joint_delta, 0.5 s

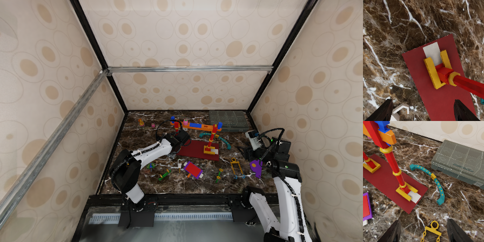R joints -13 40 51 -52 -31 -26, 227 -275 261, 75 35 -57, 42 -91 0, 53. L joints -42 93 67 -48 -24 -100, 299 120 119, 45 13 -88, 79 -52 33, 71. Camera -126 71 897, 65 -2 -76, -2 -100 0

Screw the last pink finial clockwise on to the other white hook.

R500500500500500500501 L590424454558434612501
